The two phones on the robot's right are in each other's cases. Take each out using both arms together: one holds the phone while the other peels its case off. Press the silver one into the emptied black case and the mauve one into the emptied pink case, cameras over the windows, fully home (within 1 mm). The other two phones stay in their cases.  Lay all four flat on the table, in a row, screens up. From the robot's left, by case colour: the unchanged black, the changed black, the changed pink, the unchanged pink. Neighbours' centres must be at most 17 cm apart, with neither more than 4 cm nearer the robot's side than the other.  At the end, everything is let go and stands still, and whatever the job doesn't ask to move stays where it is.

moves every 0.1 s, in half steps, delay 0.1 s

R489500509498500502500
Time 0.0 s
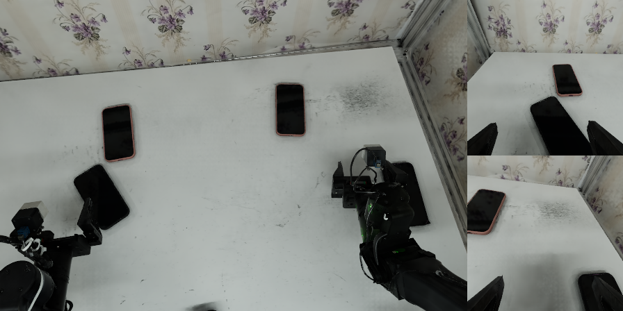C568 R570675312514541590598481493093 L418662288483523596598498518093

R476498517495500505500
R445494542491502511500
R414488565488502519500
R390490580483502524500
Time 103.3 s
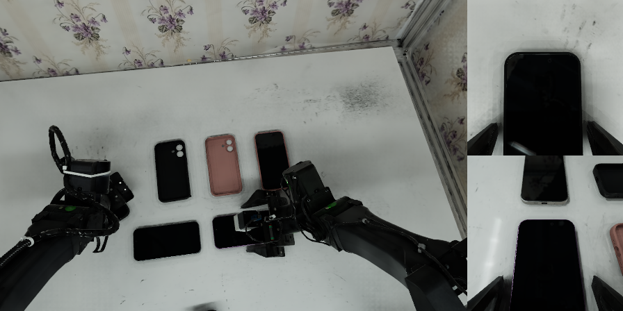C568 R507692280423563495490496599083 L423691300468585542578498562084

R502500504500502500481 L500502498498502500481
R504500504500502500485 L502502498498502500482
R504500504500502500485 L502502498498502500482
R502500504500502500485
R502500504
R502500504
R502490504 L502492500
R502482502 L502484502
R502456502 L502456502
R500430502 L500432502
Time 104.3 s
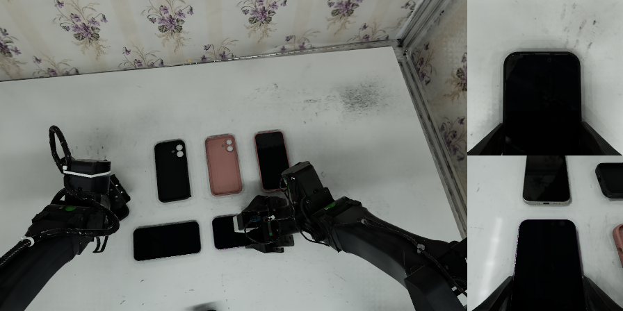C568 R507692279424564494490496599071 L423691299468585542578499562074

R496408502 L500410504
R490390503503498508490 L499390508508500499490
R488396503503498510490 L500388516514502500490
R488412497501498512490 L501390526520504500490
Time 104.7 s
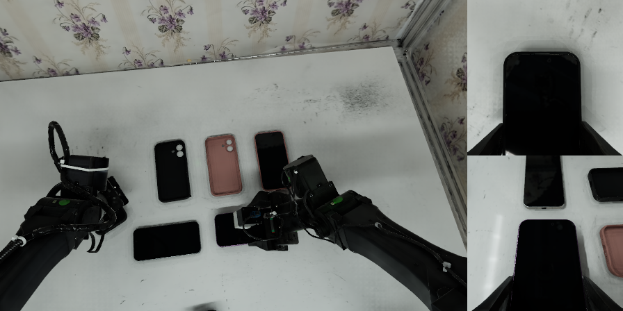C568 R508684280426568496491497600071 L424687296470589534579503562074

R487436492499510512490 L506408533520516502490
R485450492499522512490 L510420537518528502490
R481454494500540514490 L515426544520546502490
R473458493502554514490 L520424553522560501490
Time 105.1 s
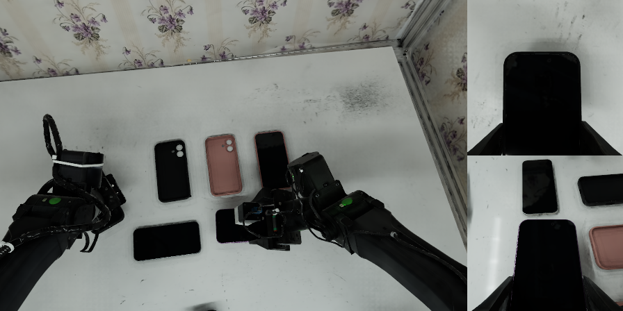C568 R509679279427569501499498600071 L425683296473590535584504555074

R466458500504564517490 L525424563524564499490
R464454514508572519490 L528428570526564499490
R465450524510578521490 L537440579528550499490
R467446528509580523490 L542452587530538499490
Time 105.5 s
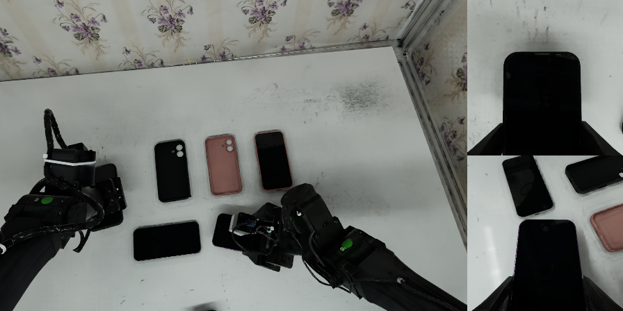C568 R508680274433571521527498596071 L429682297486591539596502529074

R468444529511582523490 L537472583528522499490
R470444529511584525490 L530488572524512499490
R473444527511584525490 L521482561524506499490
R477446526511586525490 L512470556526504499490
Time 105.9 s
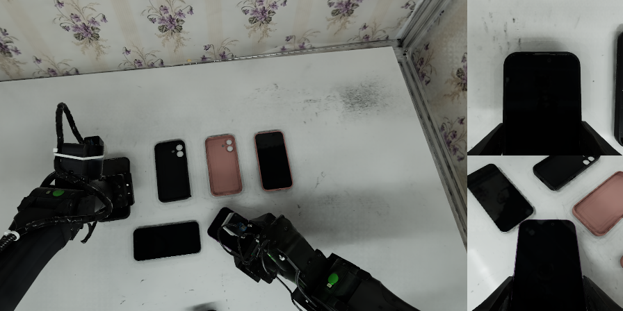C568 R505680273446572544559495580071 L433685302491591541598501519074

R479446526511588523490 L506456553528502499490
R477448526509588523490 L504454549526502499490
R479452524508588521490 L503456543524502501490
R488460521508588519490 L504458539522502501490
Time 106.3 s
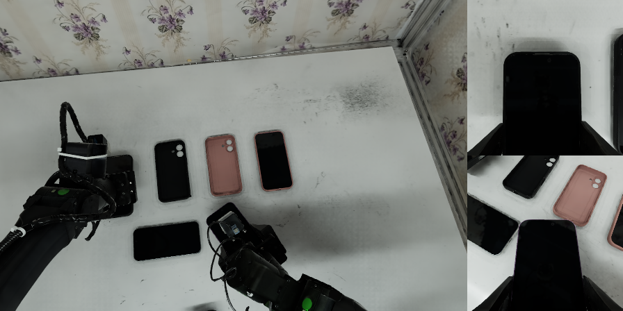C568 R501677272465569563585494553071 L434686304492590544598500518074

R493470525508578517490 L504458539522502501490
R499480530508568515490 L504458539520502500490
R503490547509550513490 L504462535518502500490
R498496556509534511490 L503464529516502500490
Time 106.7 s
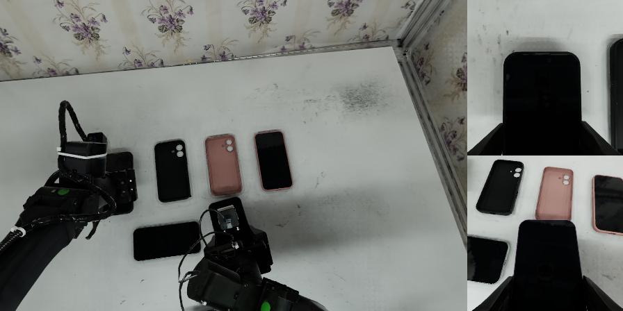C568 R499677275487568572597495522071 L434685305492588546598500517074

R491500563509520511490 L501468522514500500490
R486498569509514511490 L500470518510500499490
R481492562511508513490 L501474512508500499490
R472486551512504516490 L499480508
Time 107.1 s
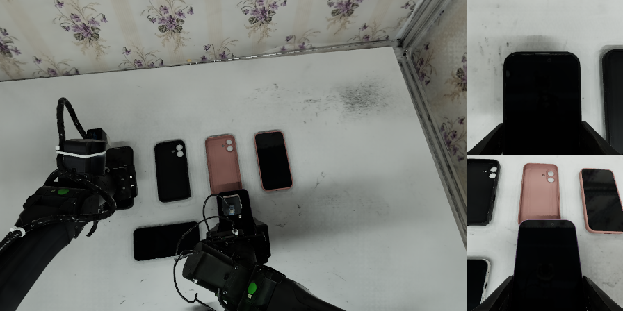C568 R501682281497568573599493511071 L434683308492586550599499517074

R470478537512500516490 L500490502
R468476529511498513490 L498498498
R471474523509498513490 L498504496
R473472521509500513490 L498504496
